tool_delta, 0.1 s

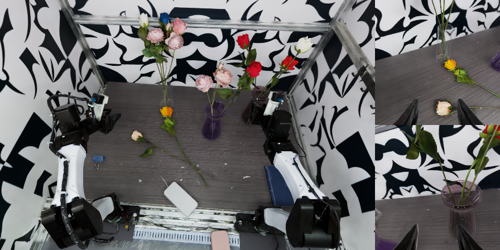R 307 667 524, -5 24 97, 98 19 0, 46. L -297 666 479, 44 42 79, 87 -1 -49, 46. Camera 928, 1 84 54, 100 -1 0

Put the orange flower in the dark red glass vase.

R474473481501484494499 L500500500500500500501
